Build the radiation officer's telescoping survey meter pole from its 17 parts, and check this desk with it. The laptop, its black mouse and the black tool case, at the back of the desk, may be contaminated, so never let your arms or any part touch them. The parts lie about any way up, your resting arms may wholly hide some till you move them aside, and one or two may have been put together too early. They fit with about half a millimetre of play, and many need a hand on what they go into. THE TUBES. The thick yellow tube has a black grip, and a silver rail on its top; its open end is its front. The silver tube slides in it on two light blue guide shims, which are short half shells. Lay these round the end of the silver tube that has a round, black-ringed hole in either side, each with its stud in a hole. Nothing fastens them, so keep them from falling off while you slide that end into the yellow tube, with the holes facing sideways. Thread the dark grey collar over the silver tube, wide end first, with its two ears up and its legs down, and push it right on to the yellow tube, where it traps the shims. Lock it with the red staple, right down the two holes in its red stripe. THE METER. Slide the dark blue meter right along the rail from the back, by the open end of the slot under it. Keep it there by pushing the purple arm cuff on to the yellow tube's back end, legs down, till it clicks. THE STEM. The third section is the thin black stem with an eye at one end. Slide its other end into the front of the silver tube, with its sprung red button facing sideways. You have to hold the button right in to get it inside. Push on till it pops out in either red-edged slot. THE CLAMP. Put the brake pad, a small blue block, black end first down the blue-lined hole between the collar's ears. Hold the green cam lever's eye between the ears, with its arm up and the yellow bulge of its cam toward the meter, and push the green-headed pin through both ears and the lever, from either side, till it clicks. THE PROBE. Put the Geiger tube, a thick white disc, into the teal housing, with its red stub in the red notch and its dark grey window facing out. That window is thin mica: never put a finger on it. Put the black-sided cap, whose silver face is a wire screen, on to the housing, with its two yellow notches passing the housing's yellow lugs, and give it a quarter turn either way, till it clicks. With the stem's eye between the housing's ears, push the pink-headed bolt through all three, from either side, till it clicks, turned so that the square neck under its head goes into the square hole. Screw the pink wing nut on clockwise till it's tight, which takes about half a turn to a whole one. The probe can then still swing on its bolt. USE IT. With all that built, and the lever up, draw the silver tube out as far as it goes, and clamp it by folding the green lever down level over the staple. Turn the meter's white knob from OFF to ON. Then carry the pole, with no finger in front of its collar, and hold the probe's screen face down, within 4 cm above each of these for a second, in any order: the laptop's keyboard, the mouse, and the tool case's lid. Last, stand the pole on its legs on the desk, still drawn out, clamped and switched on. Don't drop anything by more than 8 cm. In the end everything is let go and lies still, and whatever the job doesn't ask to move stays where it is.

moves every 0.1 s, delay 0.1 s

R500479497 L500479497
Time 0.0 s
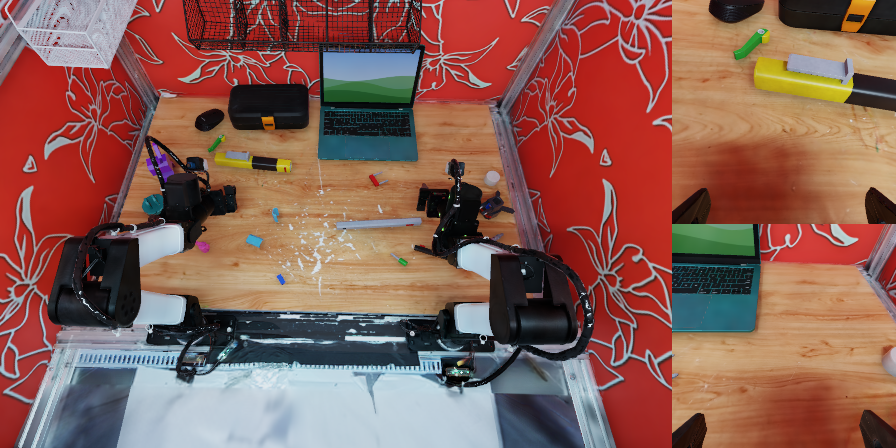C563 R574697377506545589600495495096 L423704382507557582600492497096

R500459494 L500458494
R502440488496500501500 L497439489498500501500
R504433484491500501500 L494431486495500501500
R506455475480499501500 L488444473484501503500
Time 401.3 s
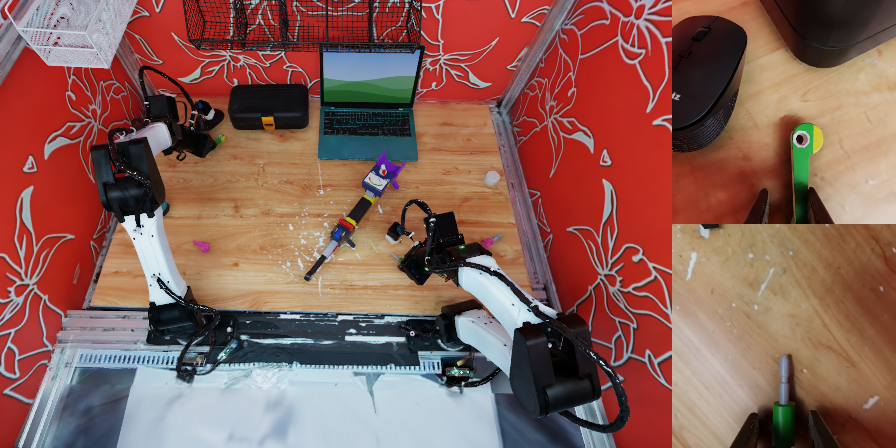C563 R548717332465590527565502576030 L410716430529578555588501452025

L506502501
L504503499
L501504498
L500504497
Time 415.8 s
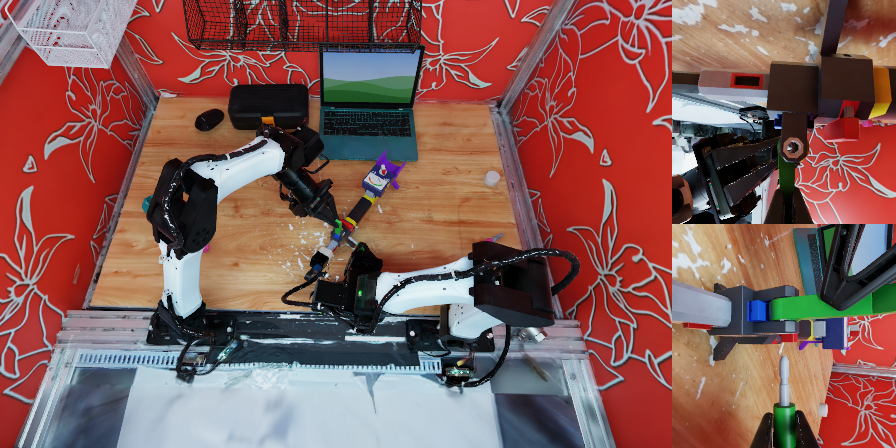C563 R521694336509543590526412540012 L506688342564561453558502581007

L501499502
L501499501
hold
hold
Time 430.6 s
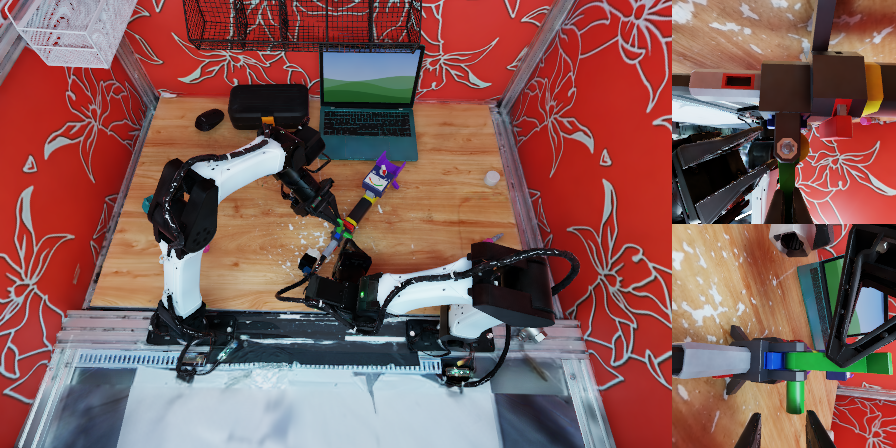C563 R512693337497542590527413542026 L507688343564561454558500581007

R505490492503502500500
R505491494503502500500
R505491497503502500500
R504492500503502501500
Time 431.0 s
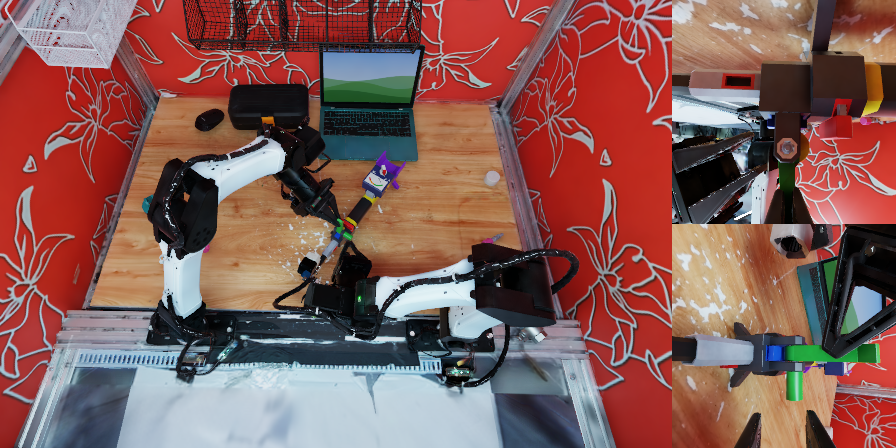C563 R512692334497543590527413542026 L507688343564561454558500581007

R504493501503502500500
R502493501503501501500
R502493501503501501500
R501493500
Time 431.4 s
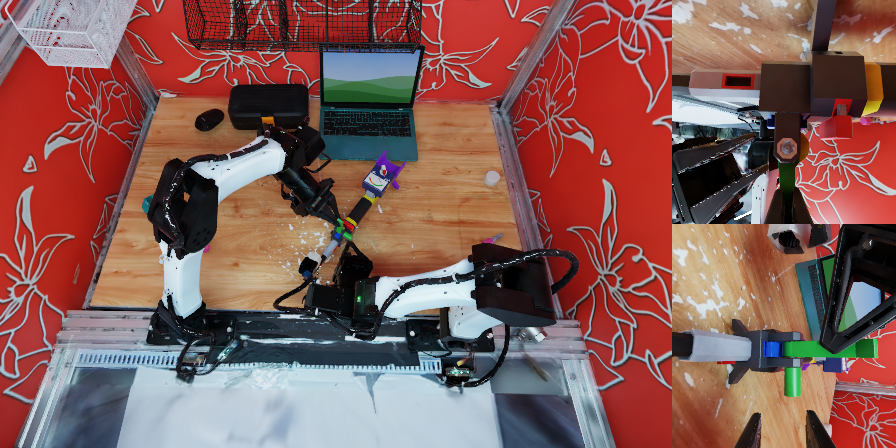C563 R513692334498542591527413541026 L507688343564561454558500581007

R501495500
R500498500
hold
hold
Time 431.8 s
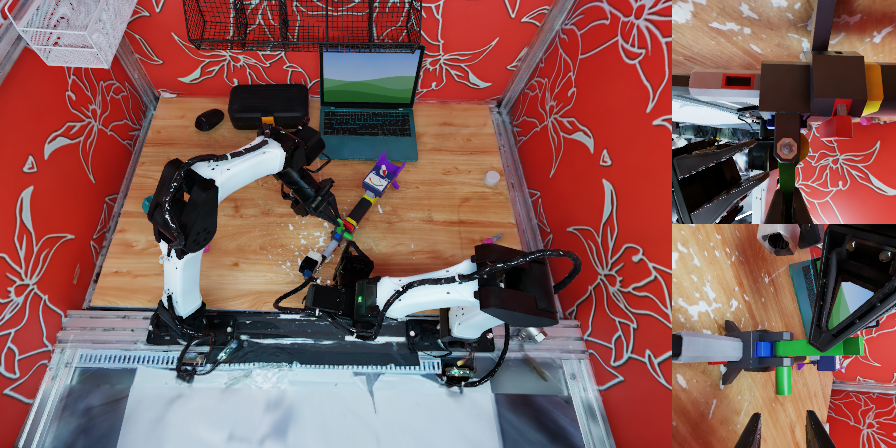C563 R513690334499540592528412539026 L507688343564561454558500581007

hold
L500500501500500500519
L500500501500500500519
L499500500500500500512
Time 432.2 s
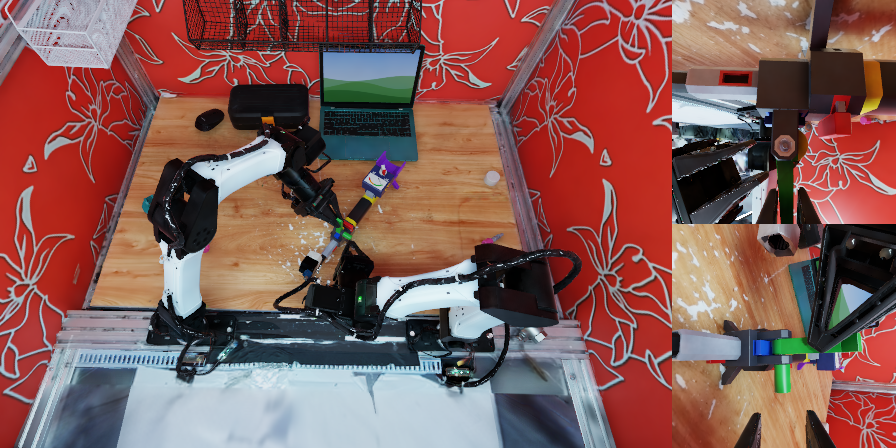C563 R513690334499540592528412539026 L507687343564561454559499581020

L497502499
L497502499
L497502499
R512495507499504504530 L492498502
R524490515499508508530 L488493505
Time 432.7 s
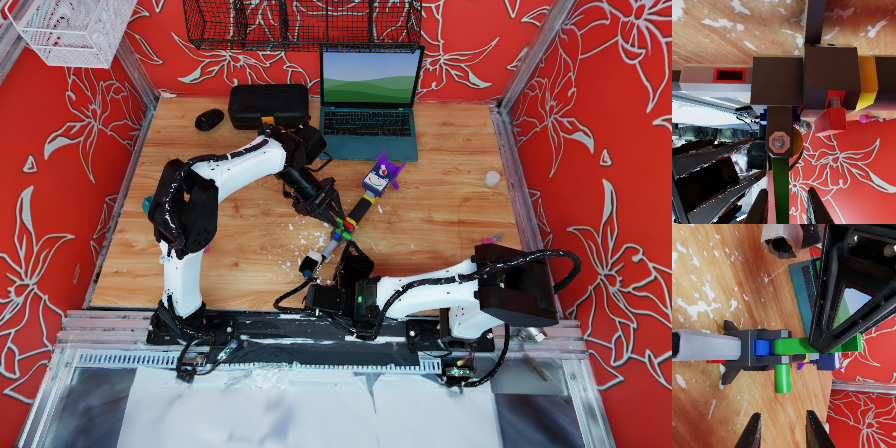C563 R513690334499540592528412539034 L508687343565561454559498581025

R532488519498510510515 L485490506
R540491522497512510500 L483486509
R540496521496511509500 L482486509
R537499519496510508500 L482487507
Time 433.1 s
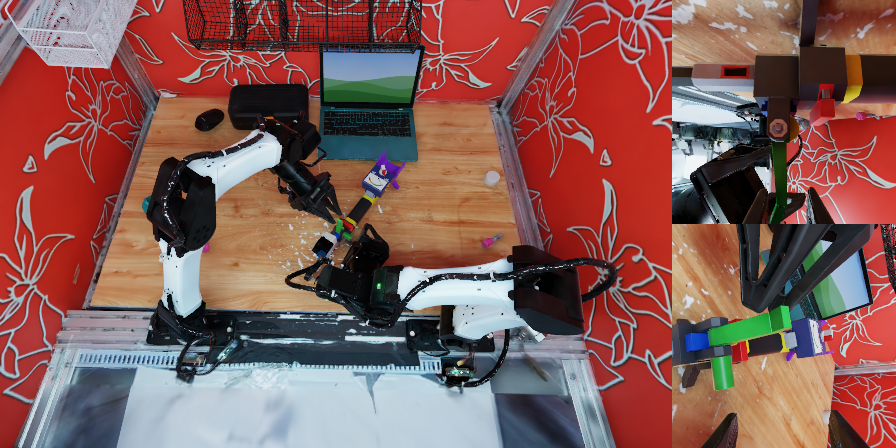C563 R522684340504539592544417533056 L505684346565561455559498581025

R536500520496509508500 L486492503498500502500
R535500520495509509500 L490496499497500502500
R533501519495508509500 L494498497498501502500
R532502519495507510500 L495498498
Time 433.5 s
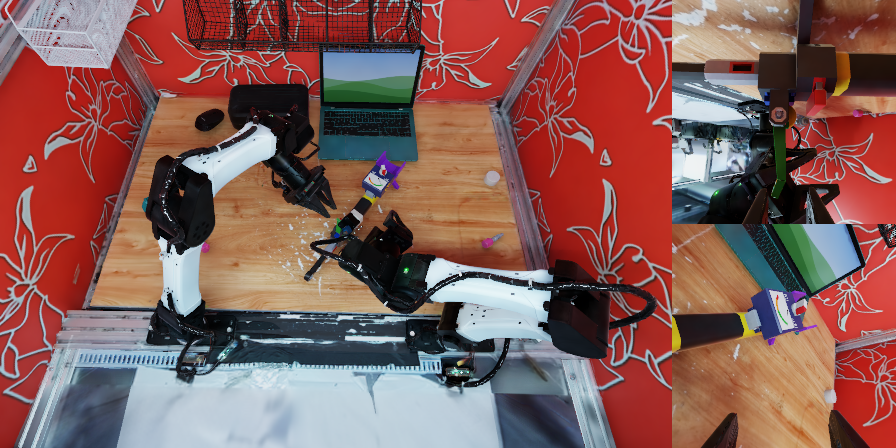C563 R535680346513541591559423526056 L502682347565561454558499581025

R531505520495507510500 L496498499
R529507519495506509500 L496499499
R527508520495505510500 L496499500
R527509520496505511500 L497500501
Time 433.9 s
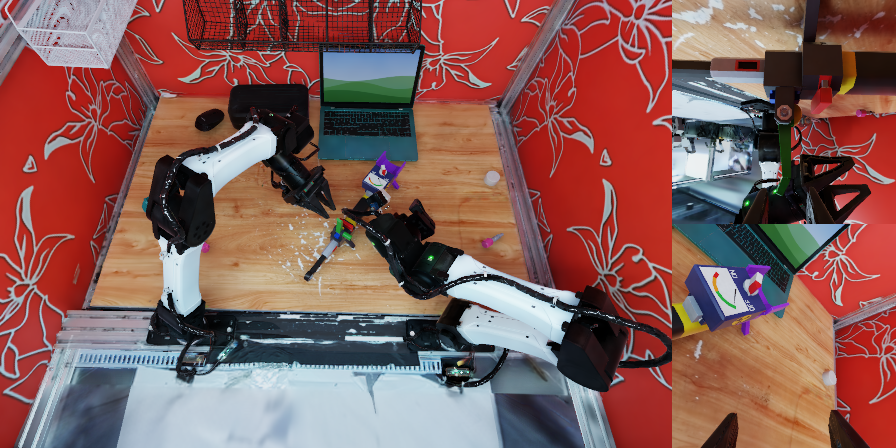C563 R548679352521544588570431518056 L502682347564561453559499581025

R525509520496505511500 L498500501
R524509521497504512500
R524509522497504514500
R523509521498504514500
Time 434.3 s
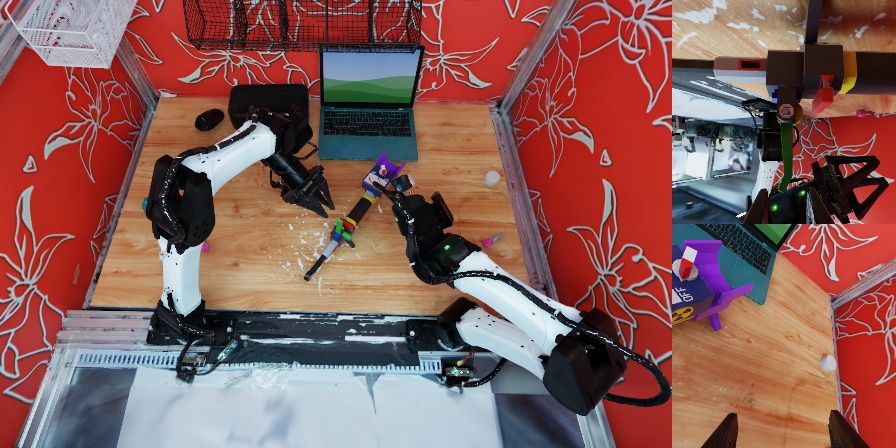C563 R560680358527548583579440509056 L501681347564561453559500581025

R522510522498504514500
R522511525498504514500
R521509525499504514500
R521505527501504515500
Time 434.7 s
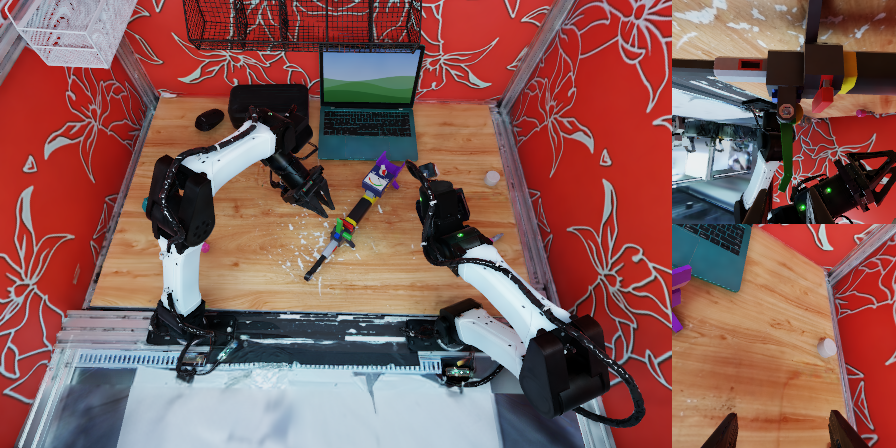C563 R572684363532555577586449500056 L501681347564561453559500581025

R521501530503505517500
R521500530504505516500
R522503530504506516500
R523505530504506516500
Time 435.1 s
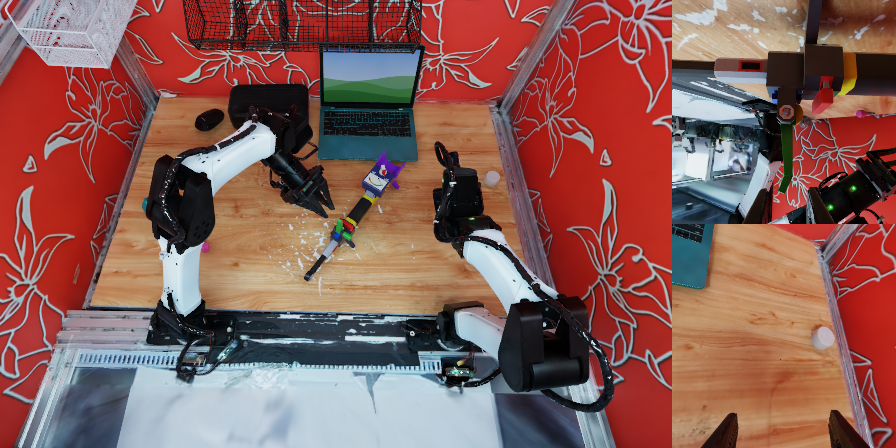C563 R583687368534560572591460491056 L501681347564561453559500581025

R524506530504507516500
R525507531505507516500
R525509531505507516500
R526510530505507515500
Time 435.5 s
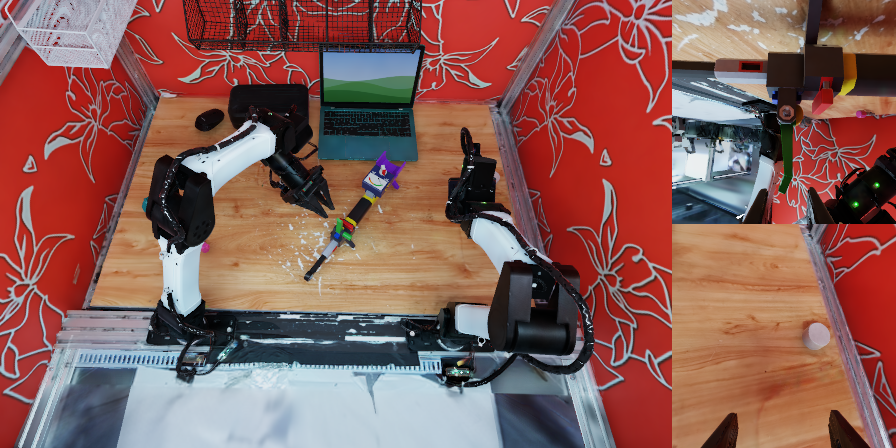C563 R593692375535565568594472479056 L501681347564561453559500581025

R527512530505508515500
R527514530505508515500
R526514528505508514500
R518510522505505511500
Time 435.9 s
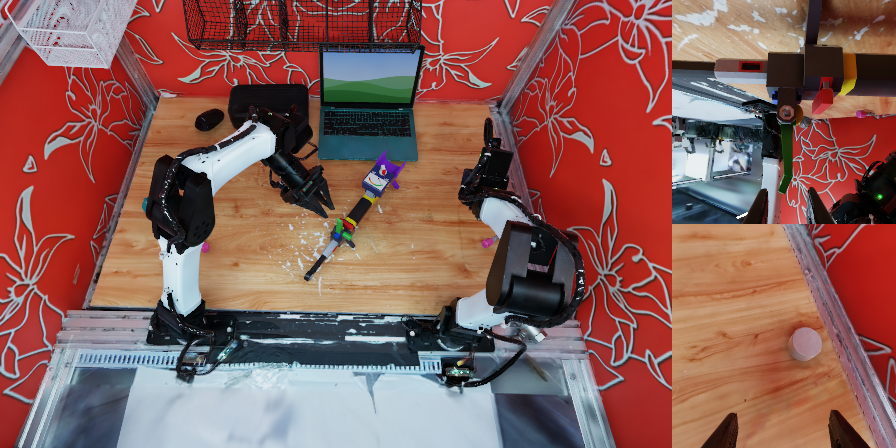C563 R603697381534569563593483467056 L501681347564561453559500581025

R515508519504504510500
R513506518504503509500
R514507518504503508500
R512509514503502508500
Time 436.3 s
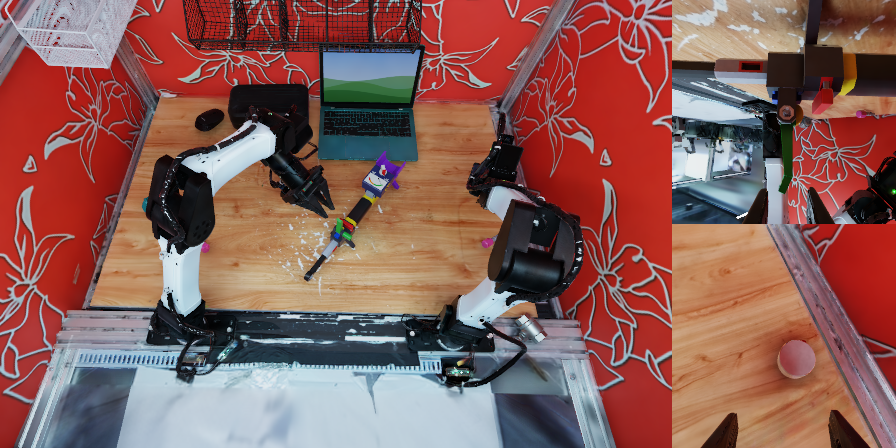C563 R609700386534571562591491460056 L501681347564561453559500581025

R509509511502502507500
R507507511502501506500
R506506510502501505500
R506507509502500505500
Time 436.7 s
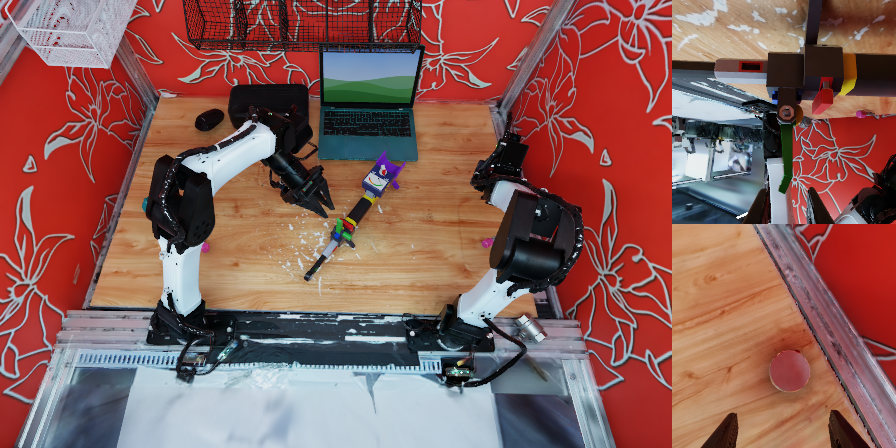C563 R612702388533572561590495457056 L501681347564561453559500581025

R507508508501501506500
R507508508501501506500
R505506506501500505500
R502507504501499504500
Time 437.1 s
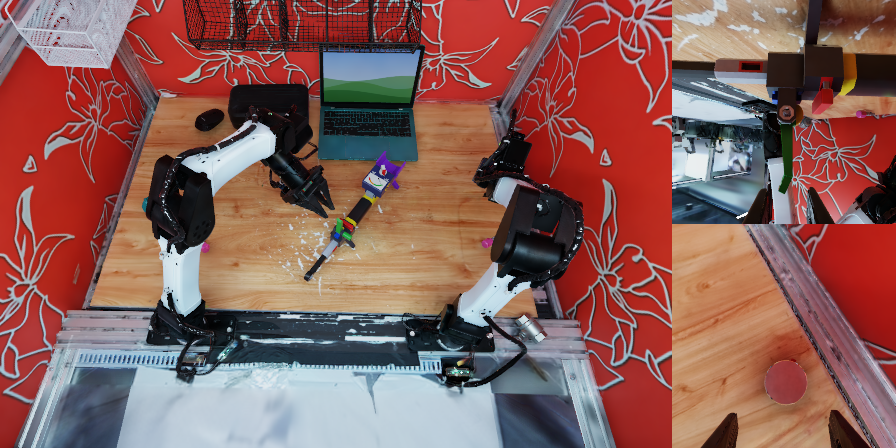C563 R614703390533572561589498454056 L501681347564561453559500581025

R500507502501498503500
R499507502500498503500
R500507502500498503500
R500507502500498503500
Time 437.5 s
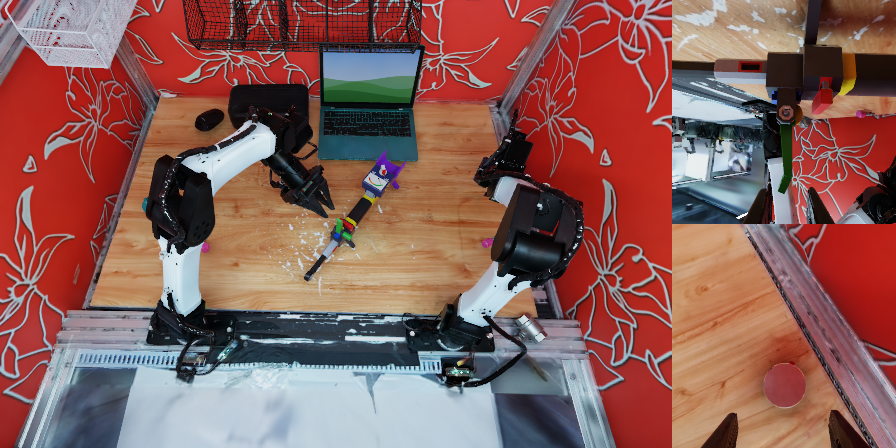C563 R614703390533572561589498454056 L501681347564561453559500581025

R500506502
R500502502
R499499503
R500498502
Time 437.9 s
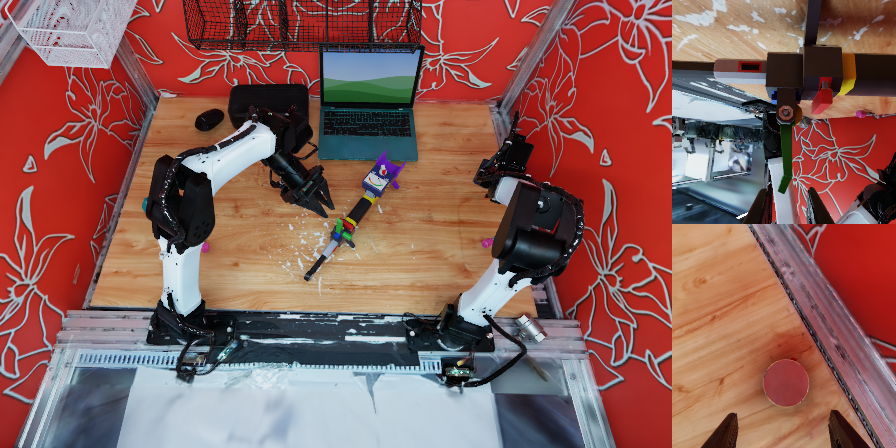C563 R614705390530574561589501455056 L501681347564561453559500581025

R501498502
hold
hold
hold
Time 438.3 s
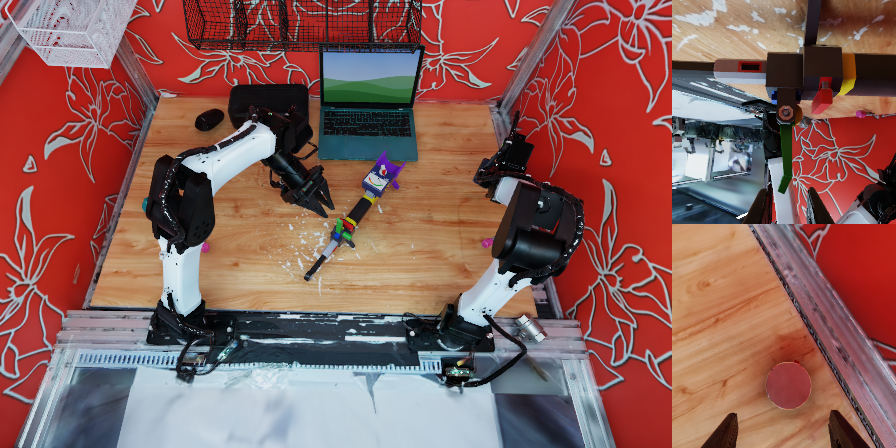C563 R614705391530573562589501455056 L501681347564561453559500581025

R502500500500496499500
R504501500500492499500
R505501500500488499500
R503503500500486499500
R498502501500488499500
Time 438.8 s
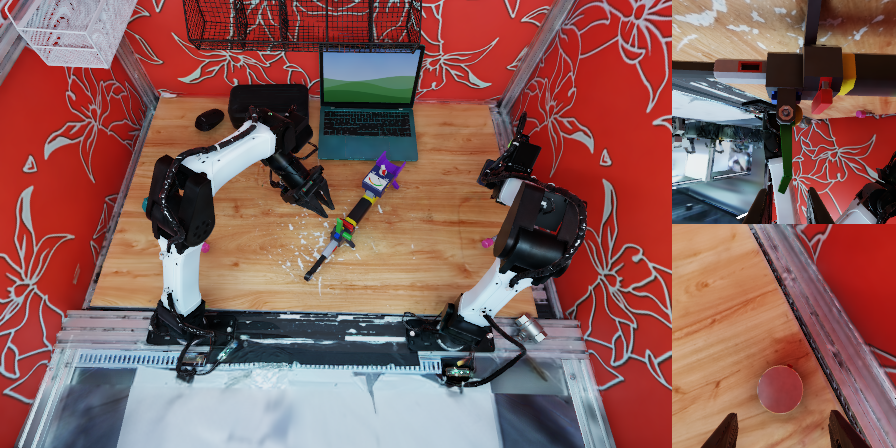C563 R617705390527572563592501460056 L501681347564561453559500581025

R495501502500491499500
R494501502500494500500
R495501501500496500500
R496502500
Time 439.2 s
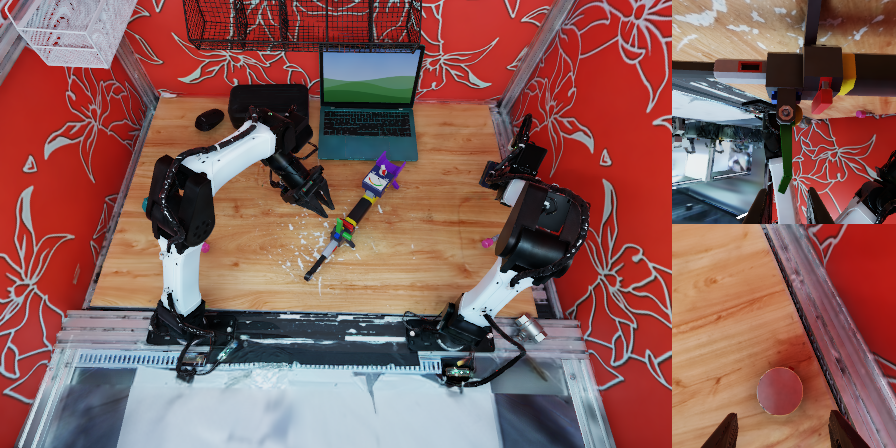C563 R617705391523572566594501466056 L501681347564561453559500581025

R497502500
R498502499
R498502499
R498502499
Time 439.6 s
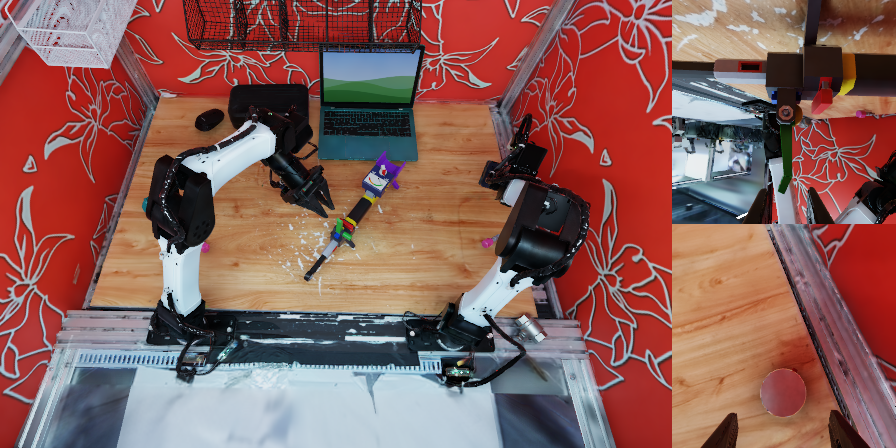C563 R616705391522572566595501468056 L501681347564561453559500581025

R499502498
R499502498
R499502498
R499502498
R499502498
R499502498
R500511502
R501519506
R502523508
R502518507
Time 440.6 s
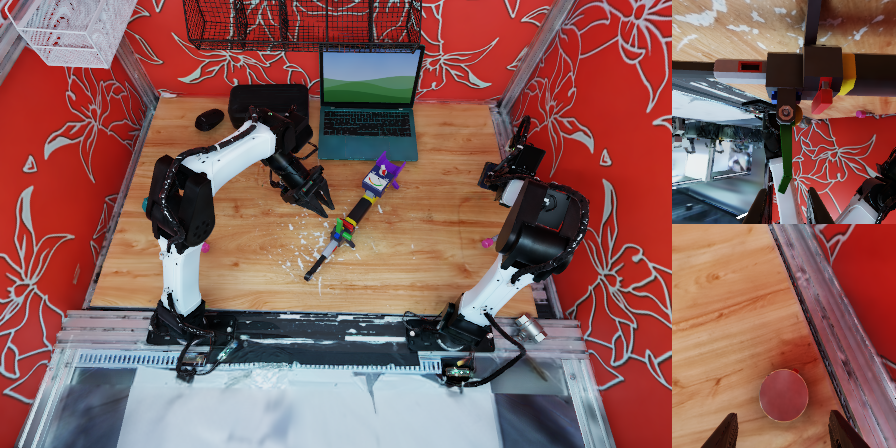C563 R616708392521573565595501468056 L501681347564561453559500581025

R503510508
R503505509
R503505509
R502504508
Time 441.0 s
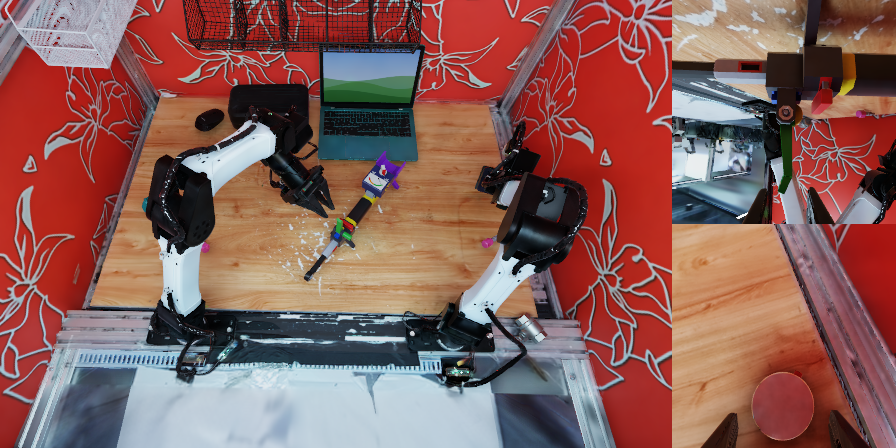C563 R617714393521573565595501468056 L501681347564561453559500581025

R503502508
R503501509
R503502510
R503501510
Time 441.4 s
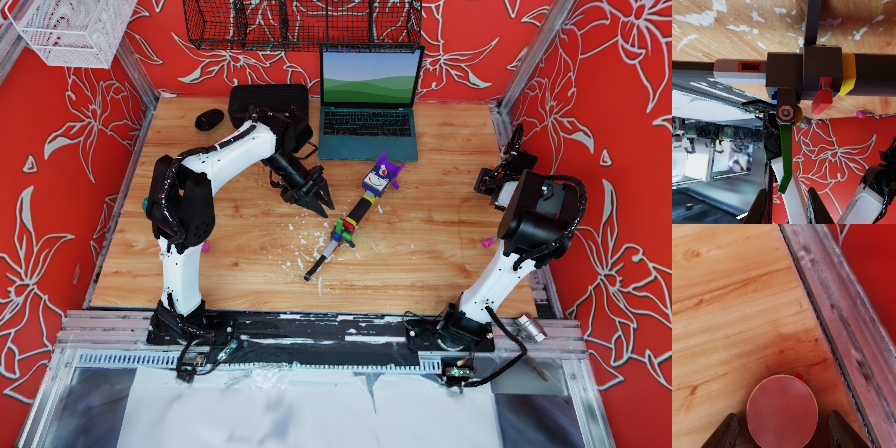C563 R617717393521574564595501468056 L501681347564561453559500581025

R504497509
R503497507
R502497506
R502497506
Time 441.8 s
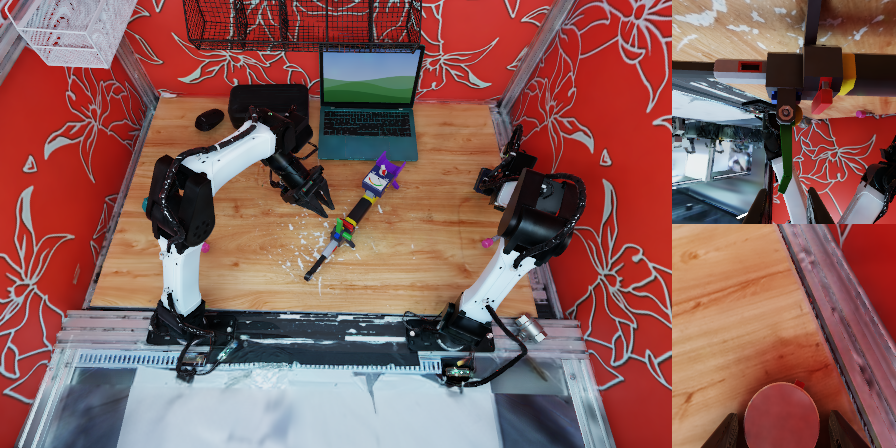C563 R618717394521573565595501468056 L501681347564561453559500581025

R502497505
R502497504
R501498502
R501498502
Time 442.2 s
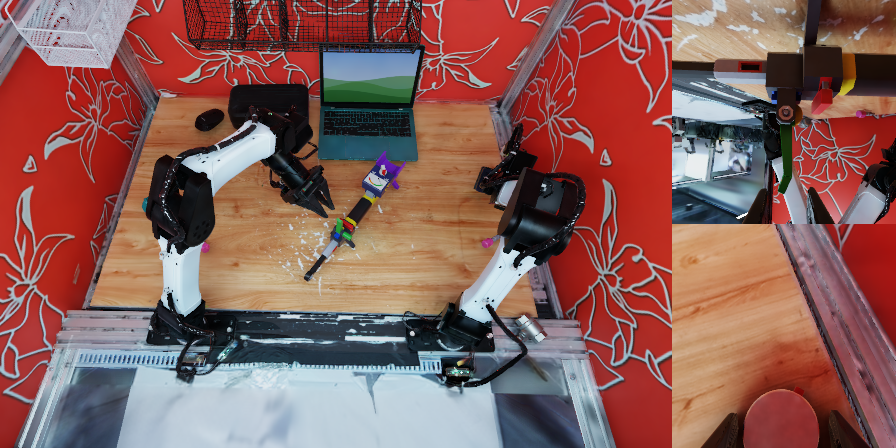C563 R618717395521572566595501468056 L501681347564561453559500581025

hold
hold
hold
hold
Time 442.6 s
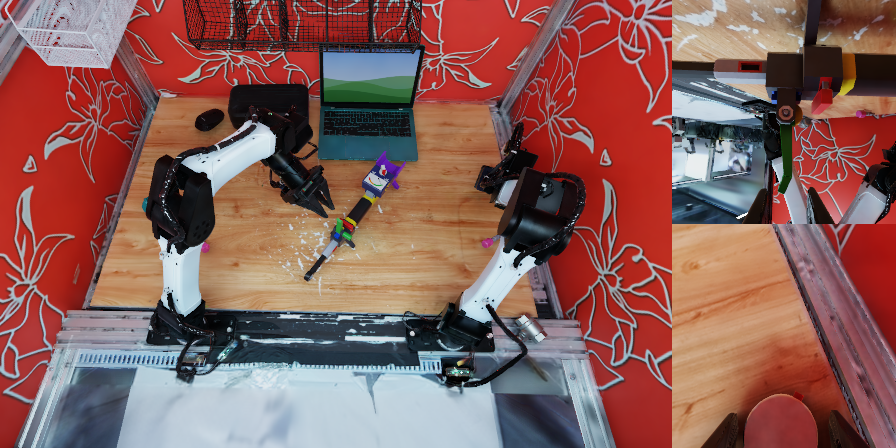C563 R618716396521572566595501468056 L501681347564561453559500581025

R499501499499500500480
R499501499499500500480
R499501499499500500489
hold
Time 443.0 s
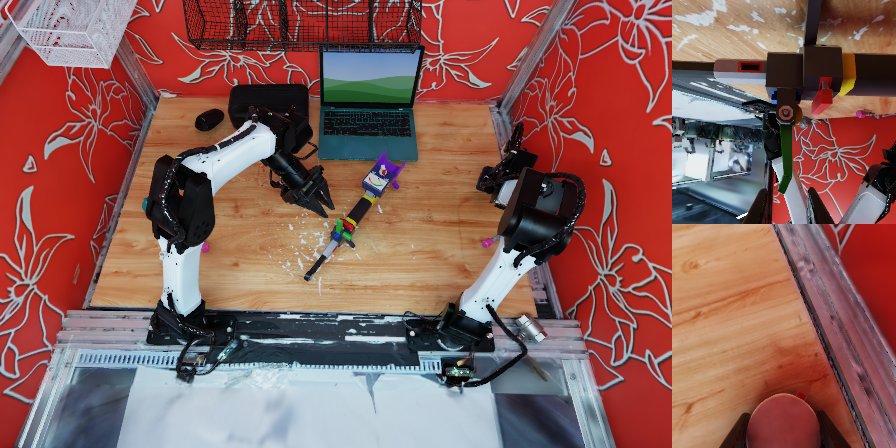C563 R618716396521572566595501468040 L501681347564561453559500581025

hold
hold
R499501499499500500506
hold
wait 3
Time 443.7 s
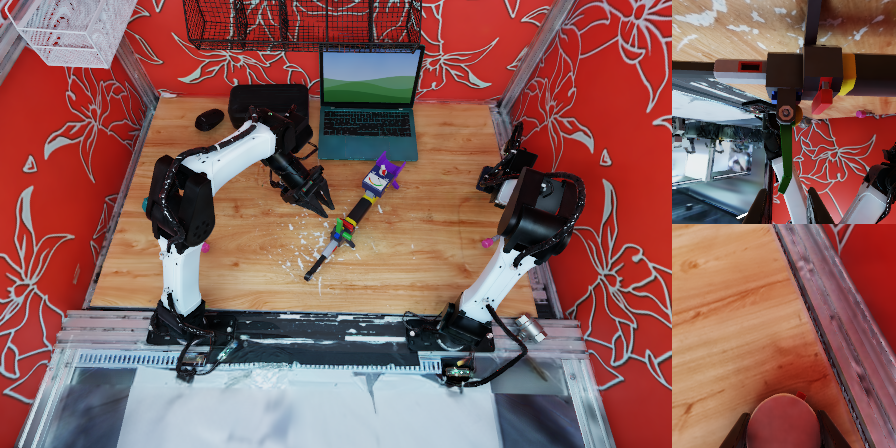C563 R618716396522572566595500468040 L501681347564561453559500581026

R498486499 L500500501507499499531
R496471499499499501500 L500500503515499497531
R496470498 L500497504515499497516
R486464496498499504500 L502487508519499496500
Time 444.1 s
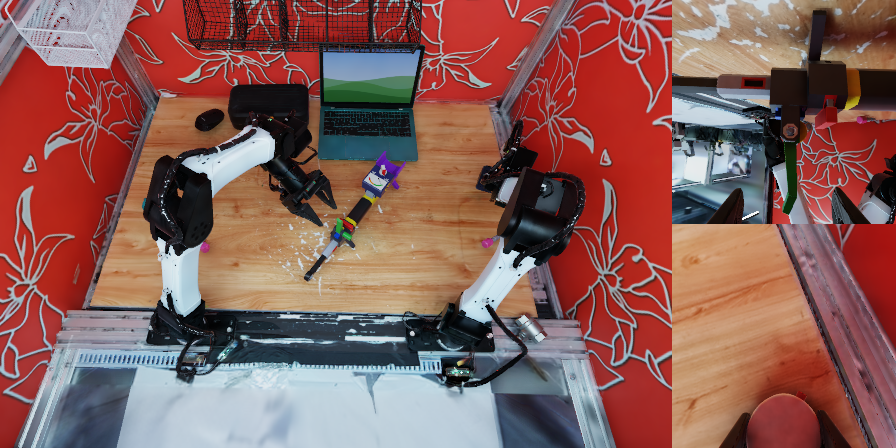C563 R617715395520575563595501468040 L500685346564563455559498581056

R476462494497499506500 L505484510521499495500
R467463491494499509500 L504487507521499496500
R475470492496500507500 L503489506517499497500
R474474489494501508500 L504488508518498496500
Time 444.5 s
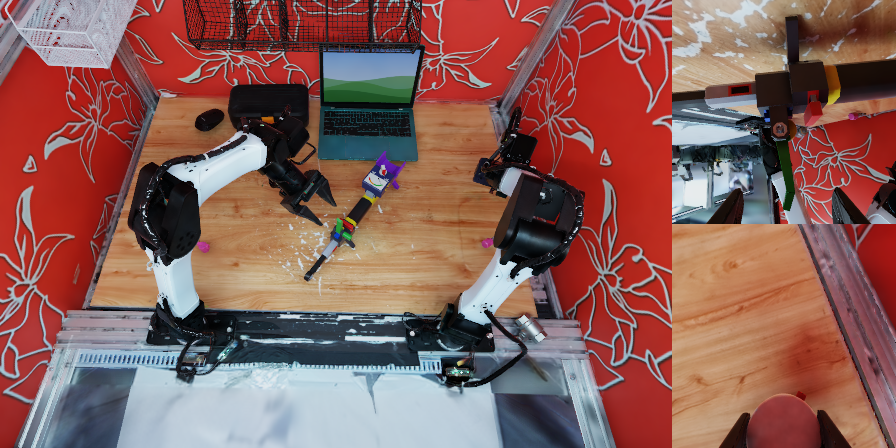C563 R610707394515579559595504470040 L500684347566567465559484579056

R471477486492501510500 L504489509519498496500
R463474484490500512500 L503489508520498496500
R471473488494500509500 L504486509518499496500
R470473487494500510500 L505486510519498495500
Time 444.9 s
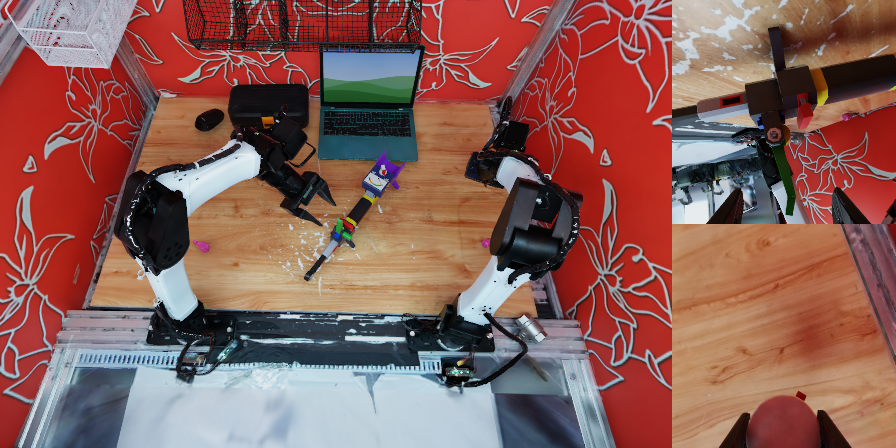C563 R600702391507586551595510470040 L500685348567569474558473577056

R468476484492500511500 L505487510520498495500
R461475483491500513500 L504487509521498495500
R468477487494500511500 L505485510518499495500
R467477485493500511500 L506483512520498495500
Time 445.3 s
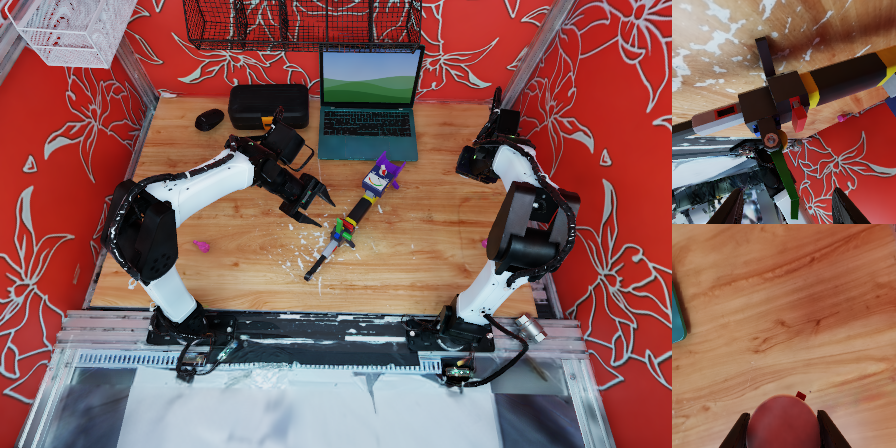C563 R590697388498590543594516470040 L500685348569571483557462573056

R466477484492501512500 L505485512521498495500
R460474483491500513500 L505485510523498494500
R468479486494500511500 L505483511519499494500
R468482484492500511500 L506481513521498494500
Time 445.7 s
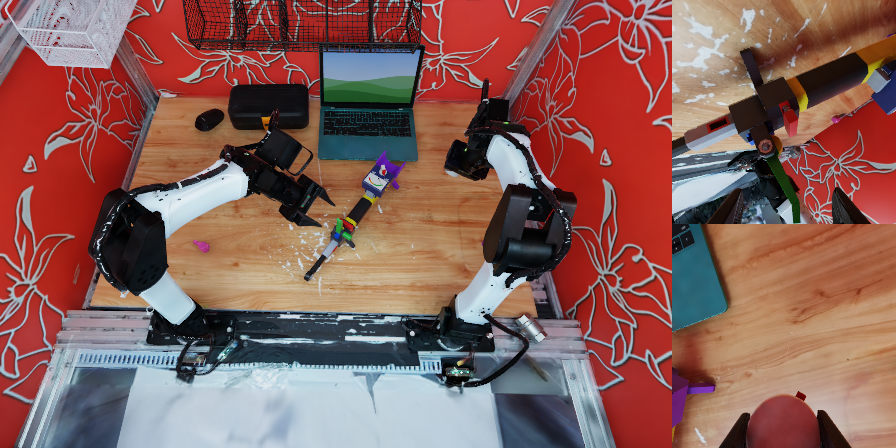C563 R579692385489593535592523469040 L500685349570571492556452568056

R466484482490500512500 L507481514522498494500
R459480482489500514500 L506482512524499494500
R468485487492500511500 L506480512520499494500
R468491484489500512500 L506479514522499493500
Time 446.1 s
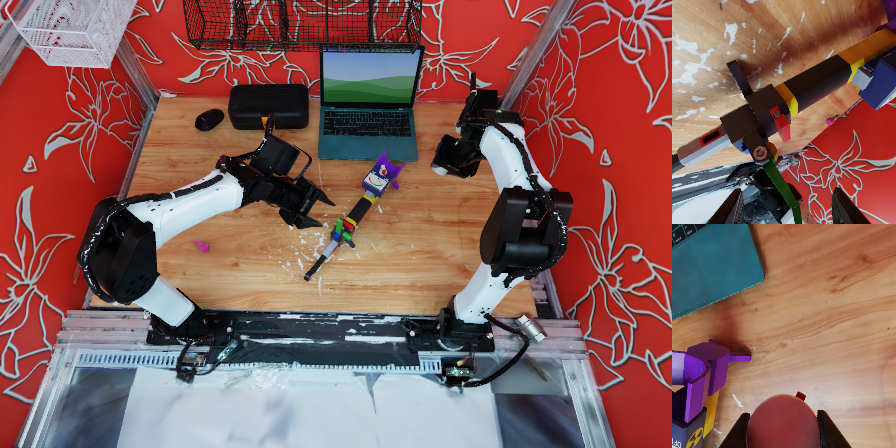C563 R568686382479594528590530468040 L500686349572570502554443561056

R466494482487500513500 L506479514524499493500
R459491482486500514500 L506480512526499493500
R453489481486499515500 L506477514528499493500
R453488480485500516500 L507475516529499492500
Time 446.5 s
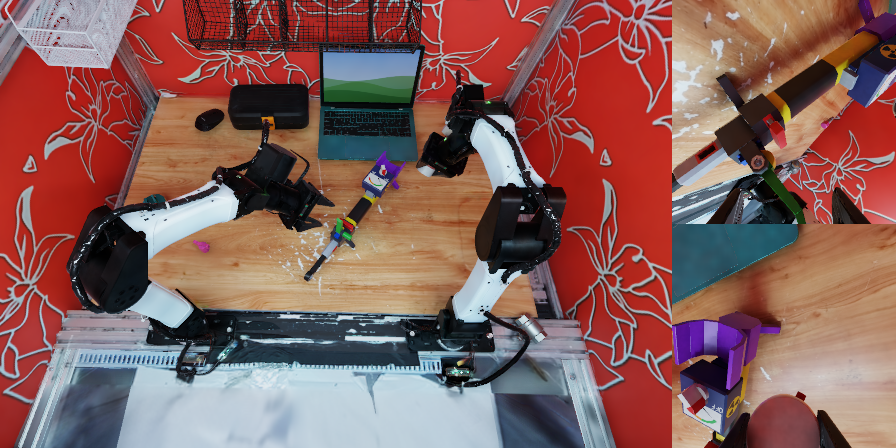C563 R557684379469593518587536466040 L500686350573567511553434553056

R455489479485500516500 L507474517529499492500
R455490479484500516500 L507473516529499491500
R454491479484500516500 L507472516530499491500
R455490480484500516500 L507470516530499491500
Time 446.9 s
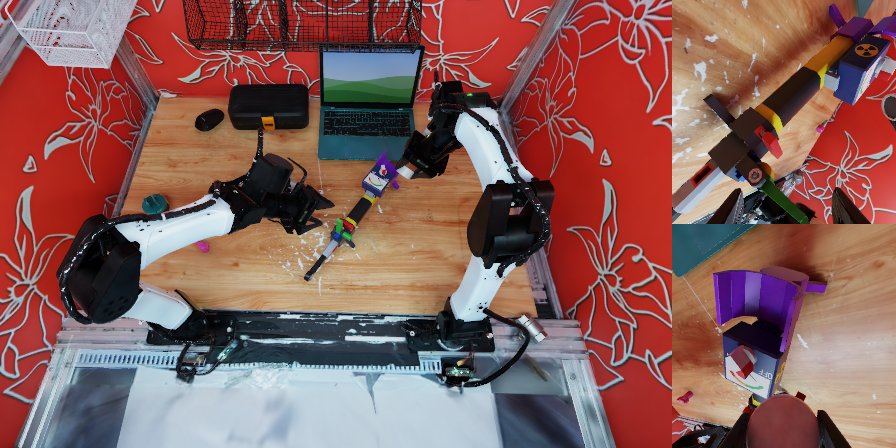C563 R542680374456590506582542462040 L500687351575562522551424541056

R454491480484500516500 L508468516530499491500
R454491480484501517500 L508467516530498491500
R455492481484501516500 L507467515530498490500
R455491481484501517500 L506466515530498490500
